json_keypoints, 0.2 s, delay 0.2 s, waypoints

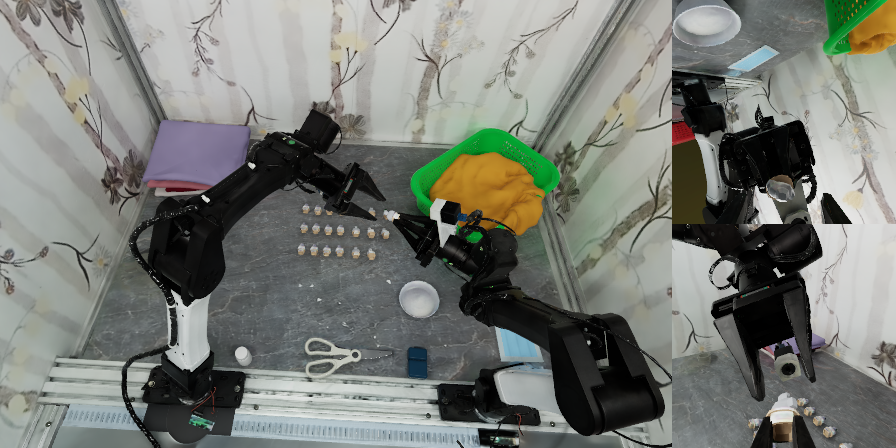R 294 -103 238, 49 87 8, 87 -49 1, 13. L 323 -49 242, -22 -87 -45, 86 -39 33, 38. Camera -155 18 877, 56 1 -83, 5 -100 2
{"right": {"points": [235.1, -207.0, 228.0, 279.5, -94.8, 238.1, 308.1, -110.9, 238.4]}, "left": {"points": [349.2, 55.1, 296.2, 347.4, -60.1, 251.9, 297.6, -37.3, 232.6]}}

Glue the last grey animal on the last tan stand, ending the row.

{"right": {"points": [225.9, -206.5, 220.1, 282.6, -99.9, 223.6, 305.5, -115.7, 222.9]}, "left": {"points": [320.3, 109.1, 297.0, 321.7, -3.3, 245.7, 277.2, 23.7, 218.8]}}
